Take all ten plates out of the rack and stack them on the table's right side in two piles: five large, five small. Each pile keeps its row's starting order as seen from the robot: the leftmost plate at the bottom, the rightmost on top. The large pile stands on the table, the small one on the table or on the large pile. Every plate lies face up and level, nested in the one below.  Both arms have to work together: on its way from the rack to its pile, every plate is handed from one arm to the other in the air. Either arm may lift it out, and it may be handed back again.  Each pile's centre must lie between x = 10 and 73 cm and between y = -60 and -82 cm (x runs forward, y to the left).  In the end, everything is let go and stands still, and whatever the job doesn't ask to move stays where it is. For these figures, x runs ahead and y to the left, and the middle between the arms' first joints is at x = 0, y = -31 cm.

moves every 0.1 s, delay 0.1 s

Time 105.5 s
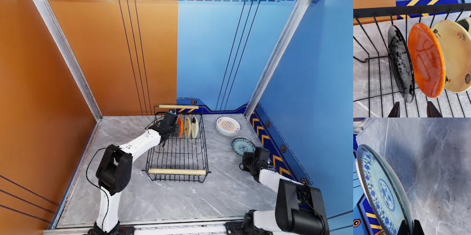C544 R605697367513568572488573433005 L499674402520567571598493479030

R500526503494501502496 L505519520500499497500
R501522504496501502496 L508516523501500496500
R501517504 L511508524502500496500
R501509505 L512498520504501495500
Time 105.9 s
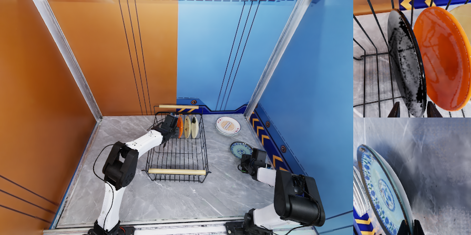C544 R605705367511573567485568428005 L499684408518570569598494481030

R501506505 L511493516504501495500
R500505503501500499507 L508491510503501496500
R500504502 L507489508503501496500
R500504500500500500516 L506489505502501496491
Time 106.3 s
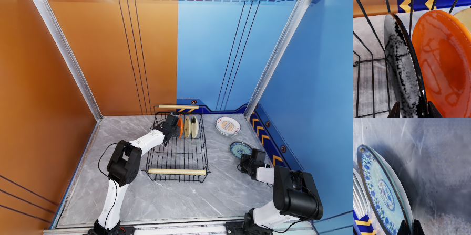C544 R605706368512572569486570430005 L500685411519569570598493481030

R500504500499500500515 L505489504502501497491
R500506499499500500510 L504489503502501496479
R498508497 L503489503502501495484
R498505494 L501490502502501493494
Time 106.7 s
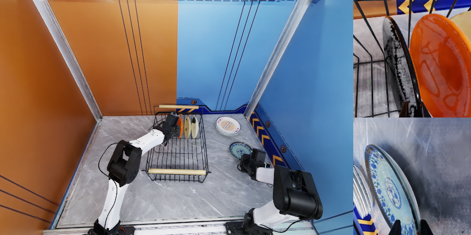C544 R605706369512570570486571431019 L501685411520568571598492480005

R497501490 L499491501502500492500
R496495484 L498486497502500493500
R495488478 L496481493501500494500
R491481475498498501500 L496467485501499493500
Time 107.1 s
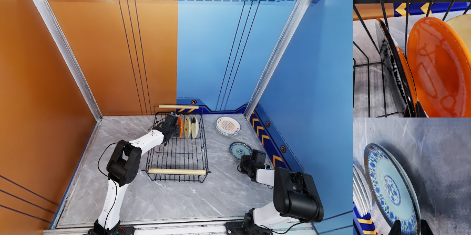C544 R605703367513569571486573433019 L501685411523567571597489479005

R487478473496496501500 L498452478501499492500
R478470473495492502500 L497435471503501494500
R470464473495487503500 L498422468505503495500
R465456475495484503500 L494412467510509501495
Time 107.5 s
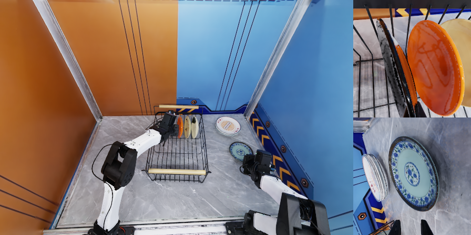C544 R602689361510564576489577437019 L499675406525566571597486479005

R461448480496481503500 L491411465514514507495
R460446481496480502505 L494429462518522515500
R459449478495480502505 L497447461522527520496
R459451477494480502505 L503467461524531524496
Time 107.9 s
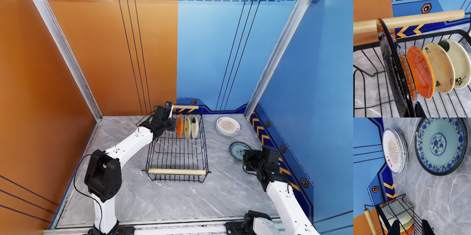C544 R591667359496558581499581442024 L495653398528558576594500465004

R459450476495480502500 L508474465527534526496
R460447477496481502500 L512470468531536525496
R460446477497481502500 L513462468534537523496
R458450478498480502500 L513455468537538522496
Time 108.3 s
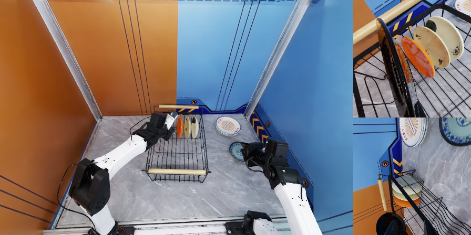C544 R580646355481555582508584446026 L494656388536557574573532439004

R456456480498480501500 L514453467538539521496
R450469484498479501500 L514454466537539522496
R446477488499478501500 L513458465536539522496
R441491494500478501500 L511462464536538522496
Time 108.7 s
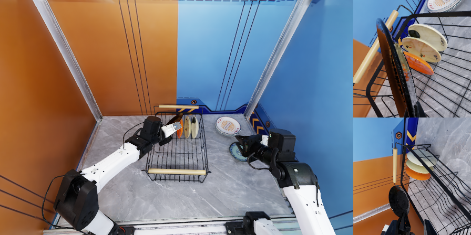C544 R564630351462549578518587454026 L496650379550548572536564432004

R437497499502478501500 L510465463535539523496
R437500504505480502500 L510468462534538522496
R441501510507483502500 L508470463533537522496
R452504512507487502500 L505477464528533520496
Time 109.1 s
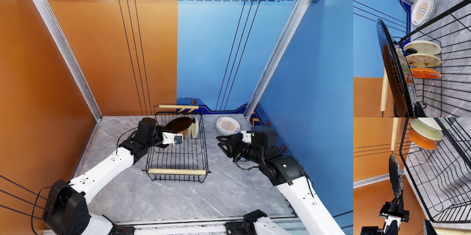C544 R543631349441547566528588462026 L499643370563543564494585448004

R460503512507490501500 L504482467524529518496
R473501510506494501500 L503486473517522513496
R482496507506496501500 L502486477513517508496
R492495505504499501500 L502484483509512503496
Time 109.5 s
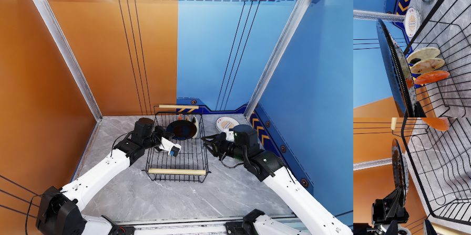C544 R531633352434543561530590469026 L500643365569546556468589467004

R497499504 L501481486507508500496
R499502502 L501480488505506497496
R499503502 L501480490504504496496
R500504501 L501479490503504495496
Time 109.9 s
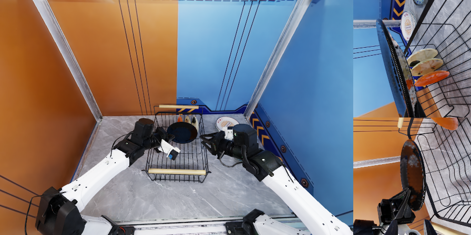C544 R530631352433541562529591471026 L500644364569547555463588471004

R500505501 L501479490503503495496
R500504501 L501481492503503496496
R500504500 L502488495502502497496
R500503500 L502495498
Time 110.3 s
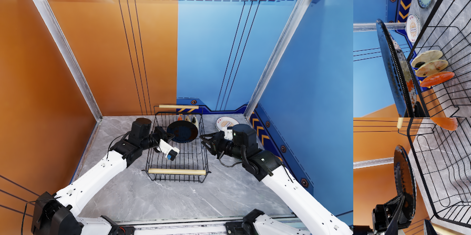C544 R530632353433542562530591471026 L500639361572543554466590474004

L502499501
L501500501
L501500502
L501500502
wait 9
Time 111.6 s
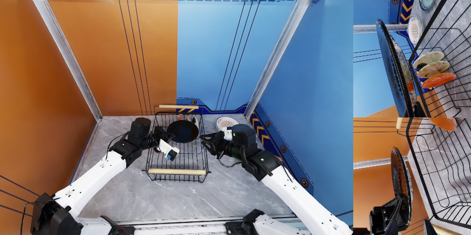C544 R530633353434542562530591470026 L500639361573543554466591474004

hold
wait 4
R493504504498500499500
R486507509497499498500
R478510515496500498500
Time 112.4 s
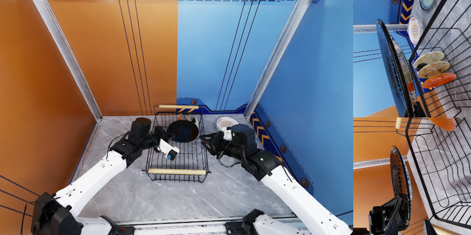C544 R528635353434545560532589468026 L500639361573542554466591474004

R474505519497501498500
R478494518500502500500
R483485516503502502500
R492480512505502504493
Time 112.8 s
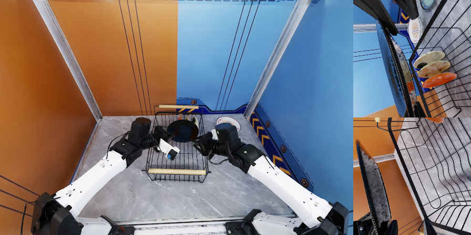C544 R521644356436554555538584461026 L500638362573542555467591475004

R495477509506502504493 L500502499
R496476507506501504495 L500502498
R496477506506501504500 L500502499
R496479506505501504500 L500502499
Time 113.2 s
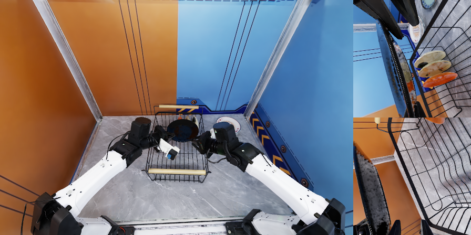C544 R521643357437554556537584461019 L500638362573542555467591475004

R496479506505501504500 L500502499
R496480505505501504490 L500503498
R497483504505500503491 L500505498
R497488502504500503495 L499507497
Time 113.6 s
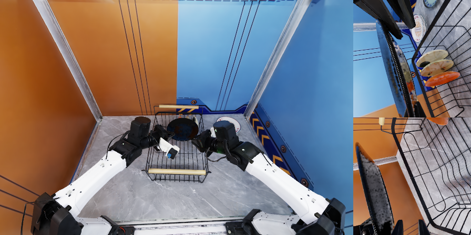C544 R521640358437552558535586462009 L500637362573540556468592476004

R498491502503499502500 L499507497
R498491502503499502500 L499507497
R498492502503499502500 L499507497
R499493502503500502492 L499507497
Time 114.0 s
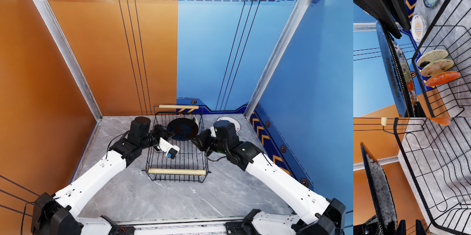C544 R520640358437551558535586462008 L500637362573540556468592476004

R499493502503500501492 L499506497
R500496501 L499506498
R500497500 L500505498
R500497500 L500505498
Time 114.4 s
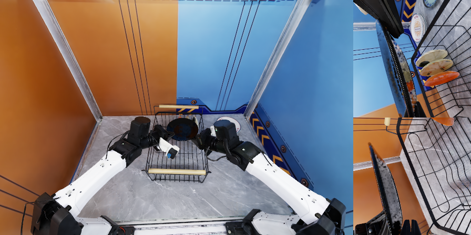C544 R520639359436550559534587464000 L500637362572541556468591475004

R500497500 L499505497498501501526
R500497500 L499505497498501501526
L494500494499500500519
R502513495496499497500 L489489494
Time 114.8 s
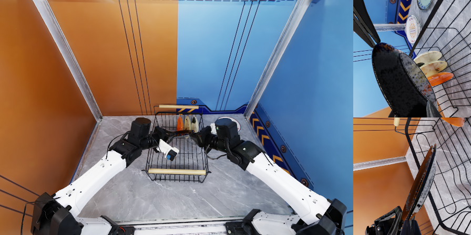C544 R519633360434544561531590469000 L499640360572545553465589472029

R512521495494504496500 L481481490502498497500
R522525496494508496500 L474475486501497495500
R547534498493519496500 L479483497495490490500
R568543501493529497500 L488496507488484486500
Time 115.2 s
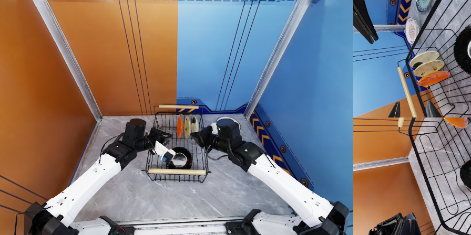C544 R523634359436544564530590468000 L493636356572543554468590472029

R586547506493538497500 L501512521479477480500
R592546508494542498500 L507517533474471476500
R593545509495544498500 L510516543473466473500
R594546509495545499500 L513514545473464471500
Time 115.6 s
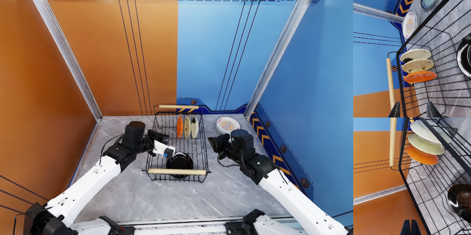C544 R549644361465545582517589458000 L494644361568547557490582444029

R591550508495542499500 L512511545474462470500
R588552506496539499500 L511509546475461469500
R580557505496532499500 L511506547476461469500
R572559504497526500500 L511502549477460468500
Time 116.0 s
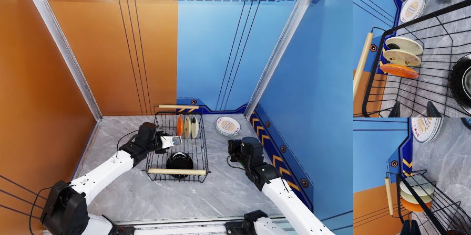C544 R576657365500547588500588453000 L498657370558554561527559423029

R562563504498518500500 L513495550478460468500
R554567505498512500500 L514494549479460467500
R542566505499505500500 L514497549478460468500
R533561506 L513504547477461469500
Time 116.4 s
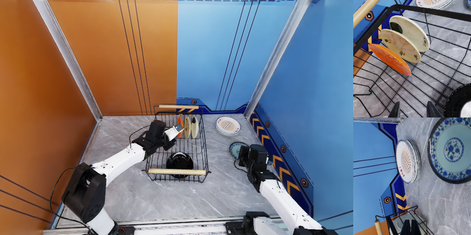C544 R597677366517551584490586450000 L502663382549558565564527428029

R523548506503497500500 L516513552476461470500
R518537506504496500500 L517522555475462471500
R511523505504496499500 L515521550479467476500
R506515502503496499500 L510517541483473480500
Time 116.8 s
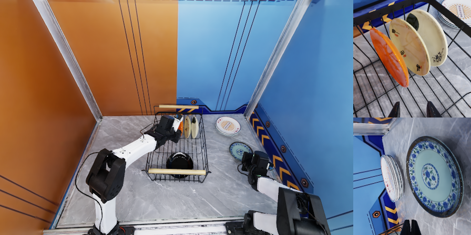C544 R605691369517550585490587451000 L509673396543564564586491450029

R501511498501497500500 L503504527491480487500
R499513494 L500492518498486491500
R498517491496499501500 L498487514502490495500
R498520490495499502500 L497486514504492496500
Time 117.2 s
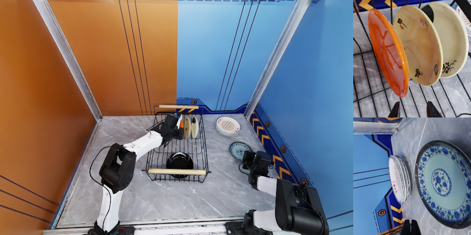C544 R606688372516544588492590457000 L510677399542567561590478462029

R498522488494500502500 L497486514505494498500
R498523488493500502500 L498486514505494498500
R498519490494500502500 L498488513505495498500
R500511494496500501500 L499492510504497499500
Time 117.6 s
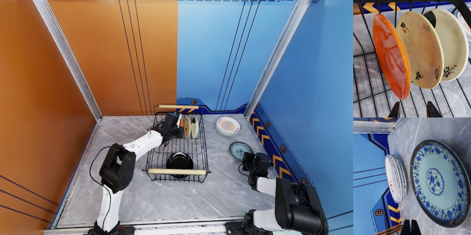C544 R605692369516547587492588454000 L510674401540565564591478465029

R500506496 L499498506
R500505497 L500499504
R499504498 L500499503
R499504498 L500499502
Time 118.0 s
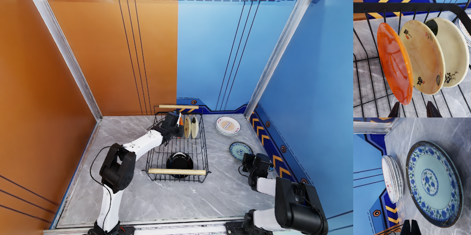C544 R606693369516548586492588453000 L510674402539564566592478467029

R499503499
R499502499
hold
hold
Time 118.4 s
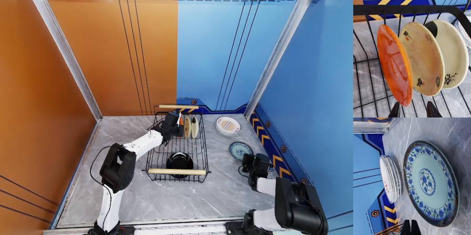C544 R605694368515549586491587452000 L510674402539563567592478466029

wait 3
L498494494
L494489489
L489486479496506501500
L483483468492512503500
L479487459485522506500
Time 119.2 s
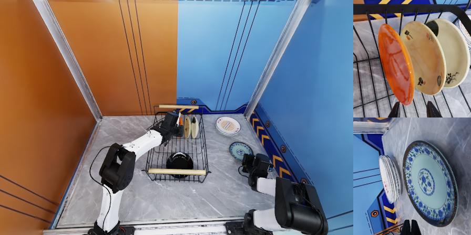C544 R605694368515549586491587452000 L508673401540565564591478465029

L479494453480531508500
L482504448475538510500
L484510443472542510500
L486521438469544511500
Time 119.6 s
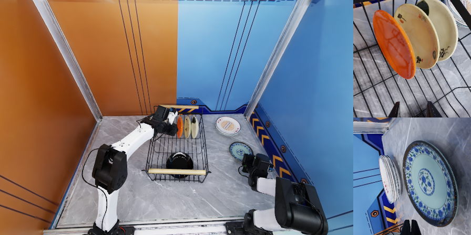C544 R605694368515549586491587452000 L501667395550575543580478445029

L484534432464545513500
L483546430465541513500
L482550431467537511500
L483545437472528508500
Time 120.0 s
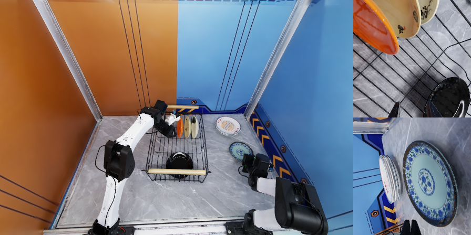C544 R605694368515549586491587451000 L498677385549587504559470425029

L487535449478520504500
L492518462485512501500
L495508471488508500500
L496503475489505500500
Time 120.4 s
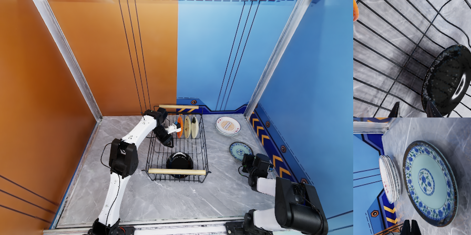C544 R605694368515549586491587451000 L496686378545589488549465420029

L497502477489503500500
L498502478490502500500
L498502480490501499500
L498502482491501500500
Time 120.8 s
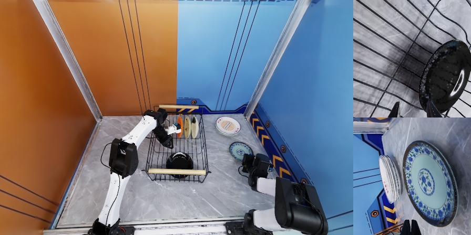C544 R605694368515549586491587451000 L496686377545588486547463420029

L498502484492501500500
L497502488494500501500
L498502493496500501500
L498502497
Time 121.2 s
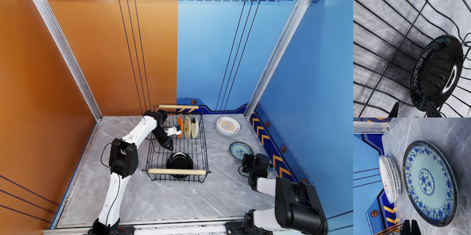C544 R605694368515549586491587451000 L496686373545587479546457422029

L500500500
hold
hold
R500496500500500500530 L503504501500502497500
R500491499500500500530 L506508500500504495500
